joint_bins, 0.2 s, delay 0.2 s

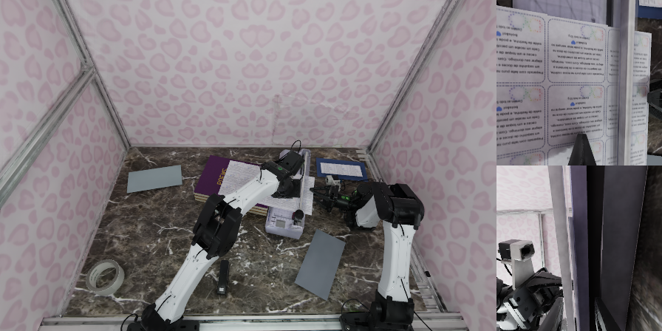R joints -8 140 56 82 -74 89, 447 -201 59, 40 92 -2, -4 -1 -100, 31. L joints -43 143 129 -48 3 -31, 432 -109 77, 30 -37 -88, -27 -92 29, 0. Camera -112 101 889, 65 -5 -76, -5 -100 3

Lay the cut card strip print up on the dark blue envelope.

128 129 128 130 129 129 80 128 129 131 126 128 128 0
